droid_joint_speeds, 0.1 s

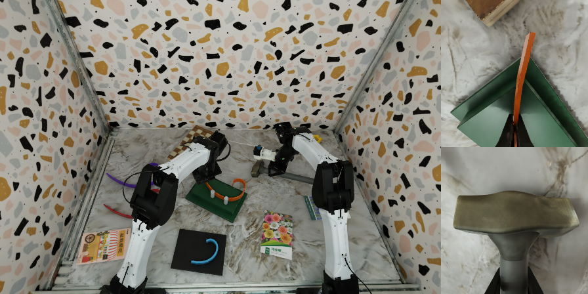R joints 10 138 119 -68 -13 -55, 467 -187 36, 2 23 -97, 90 -42 -9, 25. L joints -30 128 108 -63 -8 -55, 410 94 58, 16 5 -99, 43 -90 2, 3. Camera -125 75 882, 65 -4 -76, -1 -100 4

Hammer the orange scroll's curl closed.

[0.01, 0.04, 0.07, -0.05, 0.02, 0.03, 1.00, 0.00, 0.01, 0.01, 0.00, 0.00, 0.01, 1.00]
